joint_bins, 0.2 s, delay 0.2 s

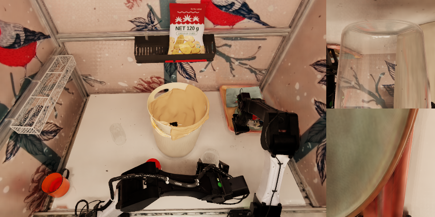R joints -5 125 91 -50 1 88, 428 -344 17, 9 -3 -100, -100 4 -9, 37. L joints -82 122 92 -38 -56 116, 199 -138 125, 85 -9 -53, 12 99 2, 75. Camera -125 50 876, 64 1 -77, -1 -100 -2

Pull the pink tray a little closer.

128 128 128 128 128 128 72 128 128 128 128 128 128 174
